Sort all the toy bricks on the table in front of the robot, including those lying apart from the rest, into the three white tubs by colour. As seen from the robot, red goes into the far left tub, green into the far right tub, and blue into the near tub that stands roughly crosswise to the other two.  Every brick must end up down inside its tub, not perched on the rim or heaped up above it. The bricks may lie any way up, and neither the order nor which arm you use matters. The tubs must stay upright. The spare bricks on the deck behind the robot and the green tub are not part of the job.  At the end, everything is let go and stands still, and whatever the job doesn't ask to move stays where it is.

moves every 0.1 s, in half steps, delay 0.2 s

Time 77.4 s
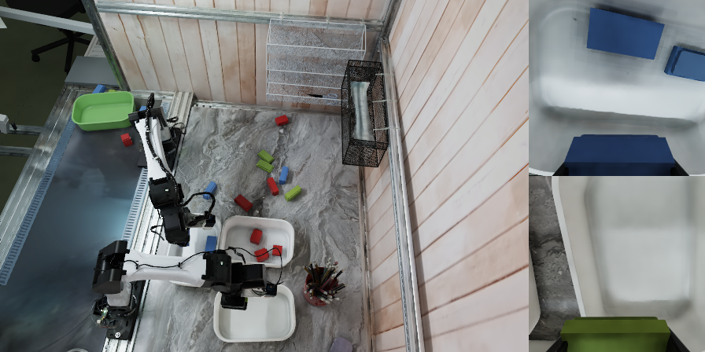C560 R484780307517598499489501401062 L434787357503599489509489401062

R532554475500484509490 L494536487512524501490
R535550485501486506490 L495528489507520501490
R532542493502488504490 L496520493505516502490
R532522497502490499490 L497508495503512501490
R530516498503492496490 L498506492503510501490
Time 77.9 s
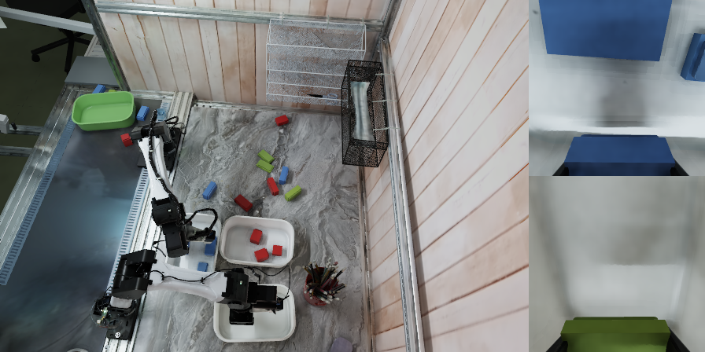C560 R485794300503600499497499400062 L432798355500600499497499400063

R530510498502494495490 L498506492503508501490
R530510498502496495490 L498504492503508501490
R530510501503496496490 L497500495502508499490
R530508501 L497494495500508500490
R527504500502498495490 L497492495500506500490
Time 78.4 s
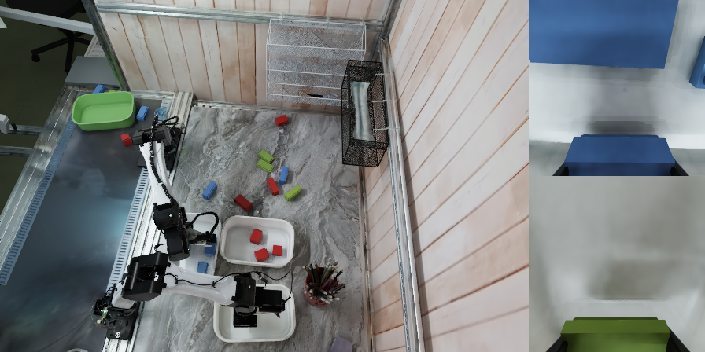C560 R485801300498600499502499400062 L432802355499600502495502400063

R525500501502500495490 L497490495500506500490
R525502501 L497490495500506500490
R525504501503500496490 L498492496
R525502501
R525498501502500495490
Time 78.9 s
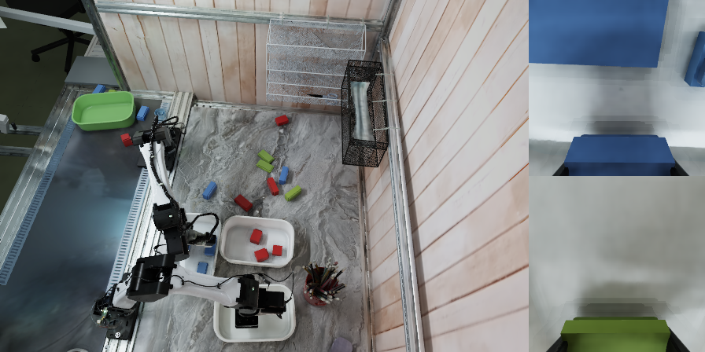C560 R486804300496600499503499400062 L432801354499600501494501400063

R522492500504500494490 L500502500
R523488502503500492514 L500502500500500500514
R523490502503500492511 L501502497497500499511
R523490502503500492508 L501500497497500499508
R519490502503500492500
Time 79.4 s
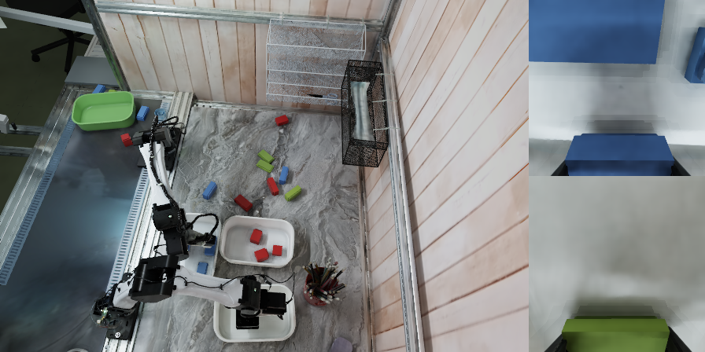C560 R486806300495600499503499400069 L432801355499600502492502400069

R513494503
R505498502
R504498503
hold
hold
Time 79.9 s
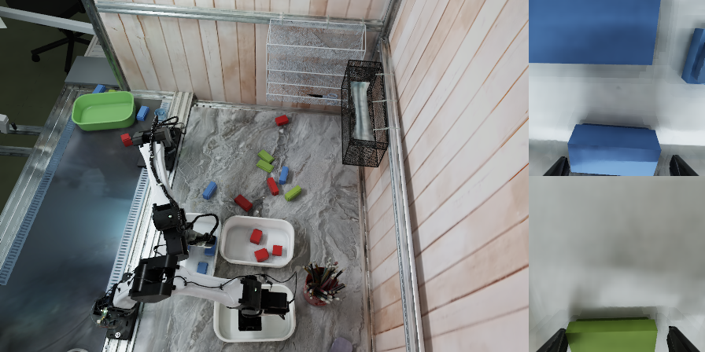C560 R489805300498600499503499400073 L432801354499600501492501400073

hold
hold
L500496500
R500462500498500492500 L503458501490500498500
R502426499498500483500 L504422503482500495500
R499392498497500475500 L516398510476510492500
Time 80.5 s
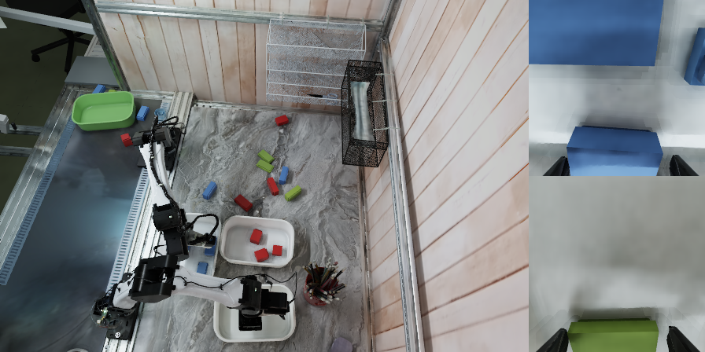C560 R489805300498600500503500400073 L432802355499600502492502400073

R496366496496500469500 L529386514473520491500
R486376494495500471500 L546408526479530490500
R476400492496500478500 L562434539488536488500
R466430490496500487500 L568460551495538489500
R462448486496500493500 L568468556498540487500
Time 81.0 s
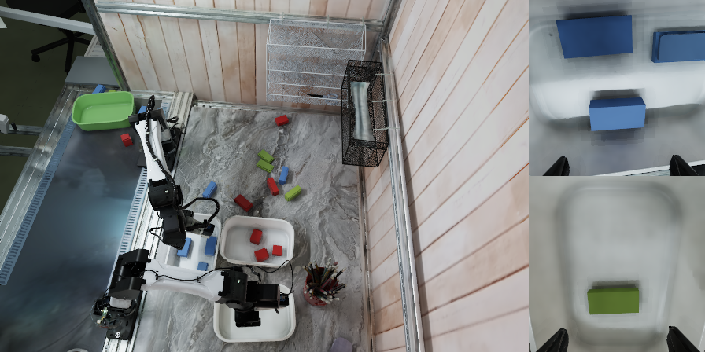C560 R491785300517599499503498400073 L435785357503599488482489402073

R458466483 L567472554498542487475
R456478479496500497500 L570472550497544486475
R455490482 L572478551500546487487
R461496484 L574482550500546487500
R472498489 L574484550502546486500
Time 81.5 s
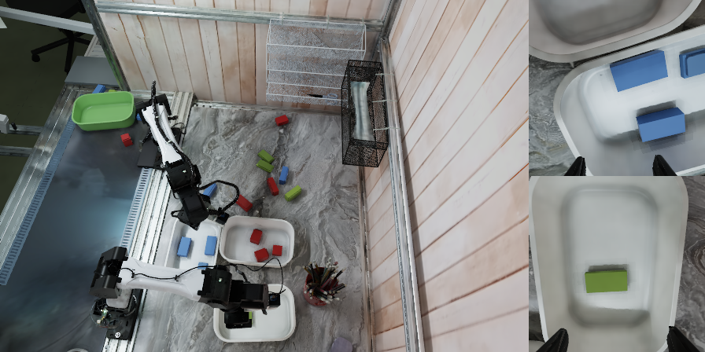C560 R486776297522597497502497400073 L448781369506599488461491408049

R480500492498500501500 L572486551503546487500
R489498496 L571486549503546487500
R492496497 L572486551503546487500
R493496499 L571486554503546487500
R493496499 L570486555503546487500
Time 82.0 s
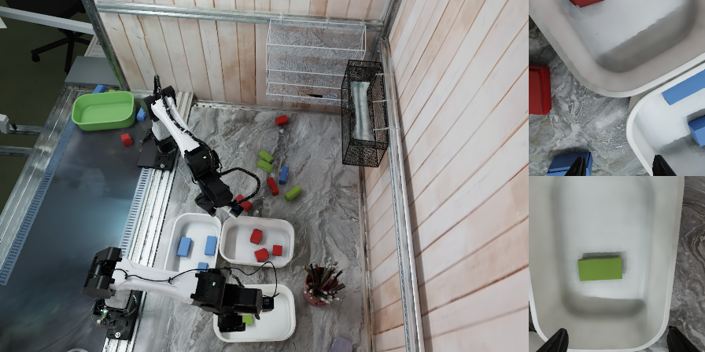C560 R482777295521598497502496400073 L462780380508599489439496421049

R493496499 L571486554504546489500
R493496499 L570486552505546488500
R493496499 L572484551505546488500
R493496499 L573484549505546488500
R495496498 L577486547506546490500
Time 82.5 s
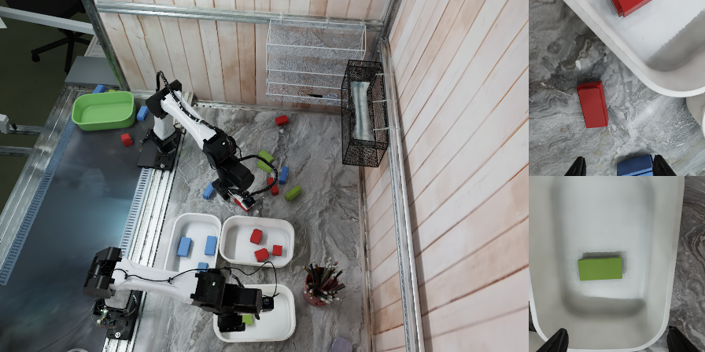C560 R482777295521598497502496400073 L476780392510599491422502438049

L578494549507546492500
L578500549508546494500
L574502550509546496500
L576500549509546496500
L576500549509546496500
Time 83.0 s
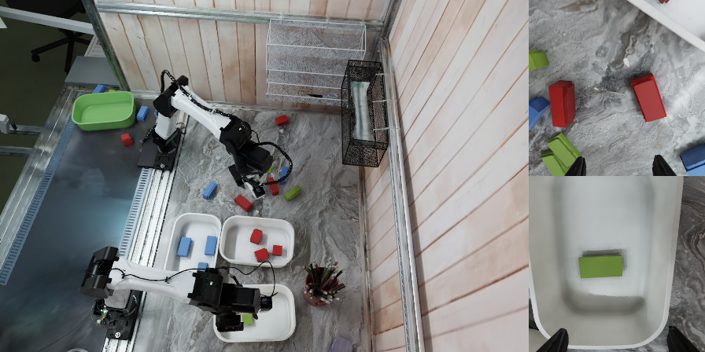C560 R481776295521598497502496400073 L490778404513599493409509459049

L574500550509546496500
L573502553510546497500
L571506554509546500500
L571510554509546500500
L564524553509544505500
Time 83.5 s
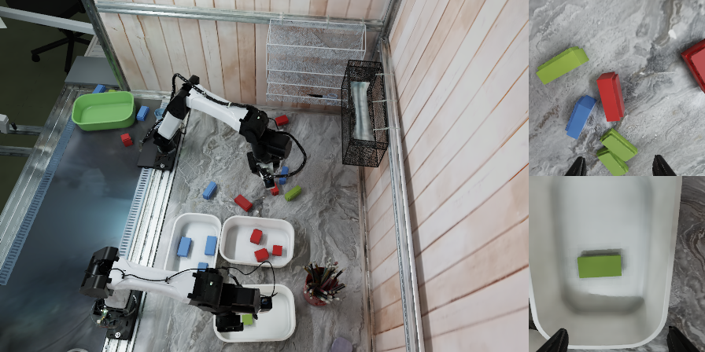C560 R481776295521598497502496400073 L504778414514599495402513483049

L561536550509544509500
L538530532506534508500
L528538524505530511500
L516540519504528513500
L520534513503522510500
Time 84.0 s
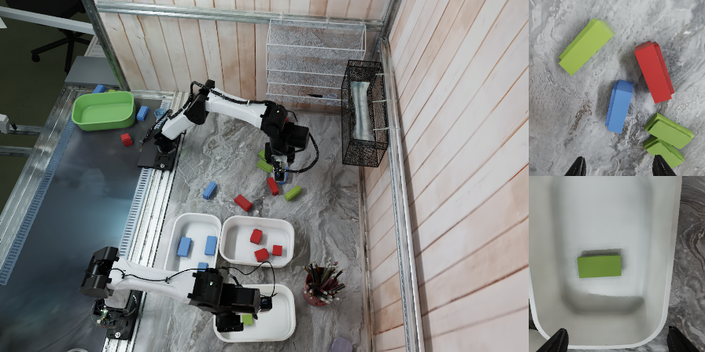C560 R481776295521598496502496400073 L516783424511599498401511507049

L513540509503520510500
L508538512501516511500
L507532510500514509500
L508530507500510509500
L505526506500506509500
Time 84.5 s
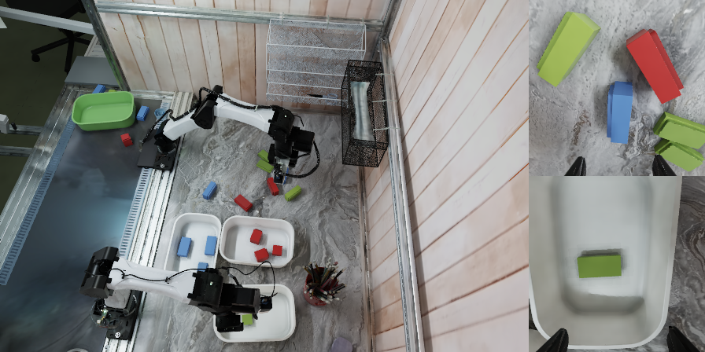C560 R481776295521598496502496400073 L518789426505600500402505521049

L504526504499504507500
L502522504499502507500
L500524504499502507500
L500528504500500509500
L500526504499500507500
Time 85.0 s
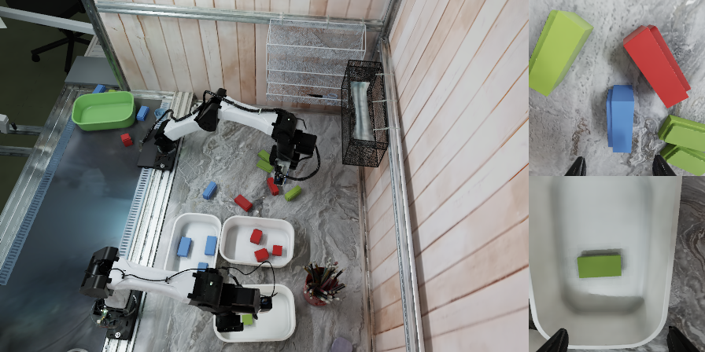C560 R481776295521598496502496400073 L519792426502600501403502525049

L502520504499498507500
L502512504
L502512504
L500512504
L500510504
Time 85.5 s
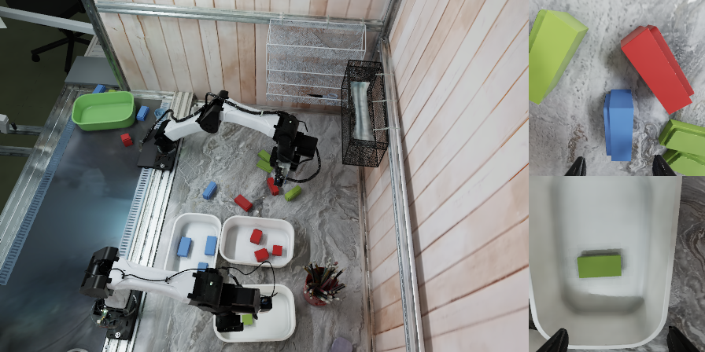C560 R481776295521598496502496400073 L519795426500600502403500526049

L502510504
L501506502
hold
hold
L498498496
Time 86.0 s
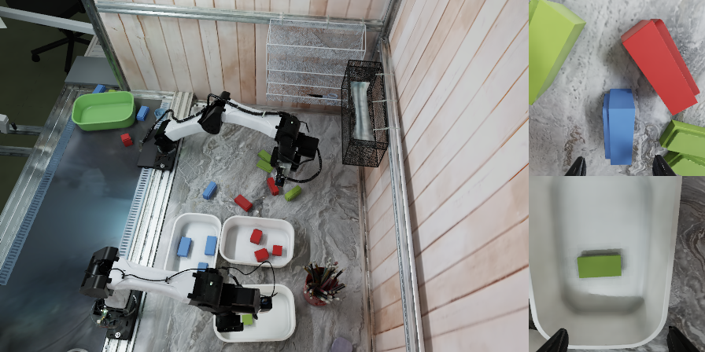C560 R481776295521598496502496400073 L519796427499600502403498525049

hold
hold
hold
hold
hold
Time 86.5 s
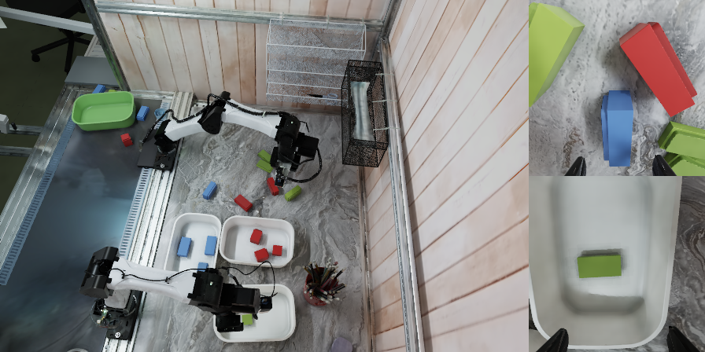C560 R481776295521598496502496400073 L519796427498600501403498525049

L491464482497496490500
L481428467493492481500
L476426456493476481500
L481424444492462479500
L487446442491450482500
L481476449491442491500
